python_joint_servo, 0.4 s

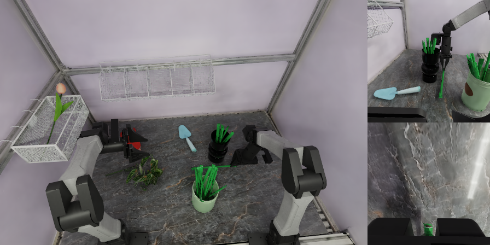R joints 7 110 75 -57 -12 93, 329 -187 37, -6 20 -98, -100 -7 4, 4. L joints 14 90 73 -64 80 81, 317 217 221, 26 -95 -18, -96 -27 2, 74. Camera -96 43 858, 66 1 -75, 0 -100 -2
right.servo_j([0.117, 1.926, 1.311, -0.990, -0.206, 1.622])
right.gripper.move(0.004)
left.servo_j([0.240, 1.575, 1.270, -1.120, 1.395, 1.409])
left.gripper.move(0.074)

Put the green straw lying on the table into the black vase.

right.servo_j([0.108, 1.916, 1.340, -1.006, -0.213, 1.603])
right.gripper.move(0.002)
